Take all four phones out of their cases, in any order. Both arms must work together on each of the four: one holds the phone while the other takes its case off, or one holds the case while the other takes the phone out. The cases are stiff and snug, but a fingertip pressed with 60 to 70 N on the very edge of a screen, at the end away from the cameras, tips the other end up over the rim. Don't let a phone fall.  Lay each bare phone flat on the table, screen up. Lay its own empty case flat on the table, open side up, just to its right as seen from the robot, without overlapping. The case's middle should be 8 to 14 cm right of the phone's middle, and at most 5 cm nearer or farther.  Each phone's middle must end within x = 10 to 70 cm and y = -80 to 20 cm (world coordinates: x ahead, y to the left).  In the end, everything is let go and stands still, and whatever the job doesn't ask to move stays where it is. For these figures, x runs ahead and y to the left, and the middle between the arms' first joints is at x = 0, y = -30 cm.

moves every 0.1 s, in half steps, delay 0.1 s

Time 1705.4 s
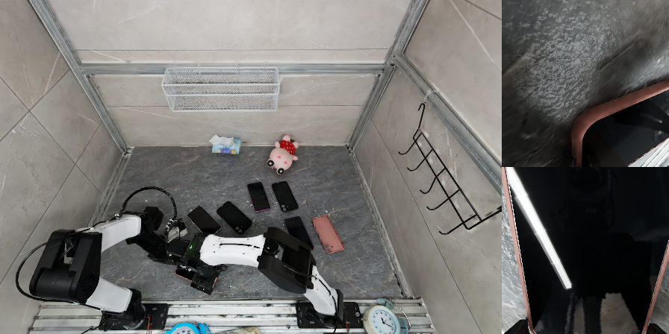C550 R468715308501600499535500594072 L437717320550584477579446473010

R515532498497502490500 L497550490507510508491
R514532496497502490500 L497550490507510508492
R514532496498500489500 L498550489507510508492
R514532496498500489500 L498550492507510508492
R515532498497502490500 L498550492507510508492
R515532498497502490500 L498548492507510508493
R515532498497502490500 L498550489507510508493
R514532496497502490500 L498550489507510508493
R514532496497502490500 L498550489507510508493
R515532498498502489500 L498548492507510508493
R515532498498502489500 L498548492507510508493
R515532498497502490500 L498550492507510508493
R515532498497502490500 L498550489507510508493
R515532498497502490500 L498550489505510509493
R514532496497502490500 L498550489507510508493
R514532496497502490500 L498550489507510508493
R514532496498502489500 L498550489505510509493
R515532498498502489500 L498548492507510508493
R515532498497502490500 L498550492506510506493
R515532498497502490500 L497550488505510504493
R514532496497502490500 L497550488505510504493
R514532496497502490500 L497552488504510502493
R515532498497502490500 L498550489504510502493
R515532498498502489500 L498550489505510504493
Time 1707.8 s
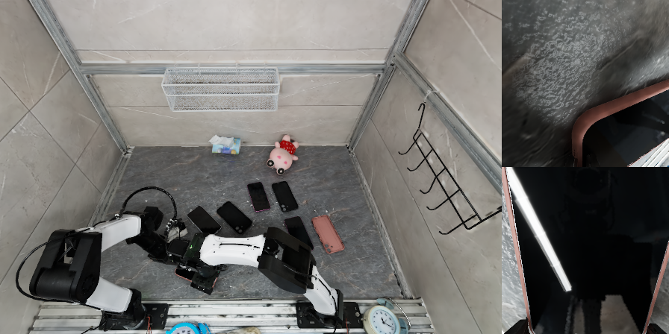C550 R468715308501600499535500594072 L437717320550583477579445472009

R515532498498502489500 L498552489505510504493
R514532496497502490500 L497552488505510504493
R515532498497502490500 L498552489505510504493
R515532498497502490500 L498550489505510504493
R515532498497502490500 L498550489505510504493
R514532496497502490500 L498550489505510504493
R514532496498500489500 L497552488504510502493
R514532496498500489500 L497550488504510502493
R515532498497502490500 L497550488503510501493
R515532498497502490500 L497550488503510501493
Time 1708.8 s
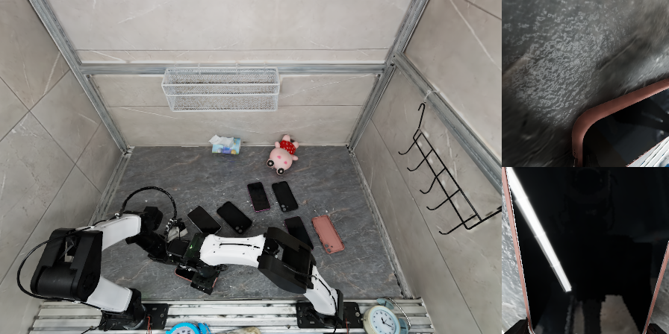C550 R468715308501600499535500594072 L437717320551583476578444472008

R515532498497502490500 L496550486503508501493
R514532496497502490500 L496550486504508502493
R514532496497502490500 L497550488505508504494
R515534498498502489500 L497550490506510506494
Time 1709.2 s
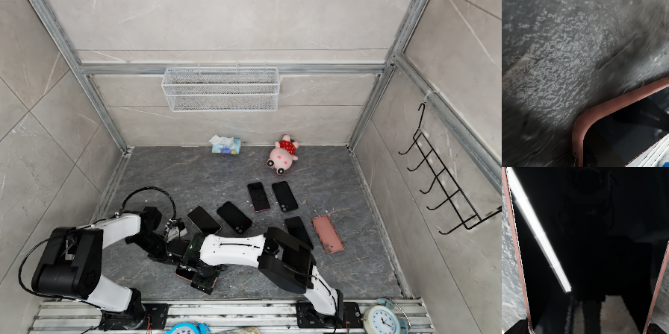C550 R468715308501600499535500594072 L437717320552582476577443472008

R515534498498502489500 L497550490506510506494
R513534499497502490500 L497550490506510506494
R515534498497502490500 L497550488506510506494
R515534498497502490500 L497550488506508506494
R514534496497500490500 L498552489507508508494
R514534496497500490500 L498552492509508511494
R514534496498502489500 L499552491510508513494
R515534498498502489500 L499554491509508516494
R515534498497502490500 L499556491508508514494
R515534498497502490500 L499556491507508512494
